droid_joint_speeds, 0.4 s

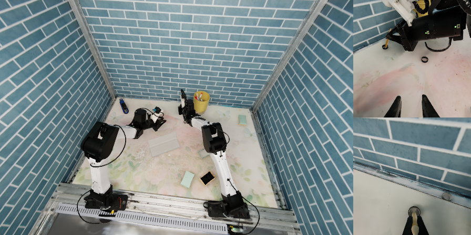R joints 21 151 116 14 0 0, 663 -50 61, 87 33 -37, 35 -94 1, 6. L joints -18 115 61 30 29 11, 475 66 103, 61 -70 -36, -75 -66 2, 26. Camera -122 -42 861, 64 2 -77, 5 -100 2

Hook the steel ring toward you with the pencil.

[0.04, -0.35, -0.50, 0.05, -0.03, -0.02, 1.00, 0.00, 0.00, 0.00, 0.00, 0.00, 0.00, 0.72]
